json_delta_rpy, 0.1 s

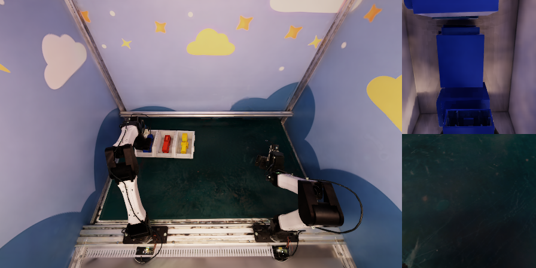R 369 -350 63, 76 -20 -62, -27 -96 -1, 97. L 455 386 58, 13 -1 -99, -6 -100 1, 31. Camera -113 48 908, 63 -1 -78, -1 -100 0

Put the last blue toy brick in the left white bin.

{"left": {"position": {"x": -0.4, "y": -0.3, "z": 0.2}, "grip": 0.00}}
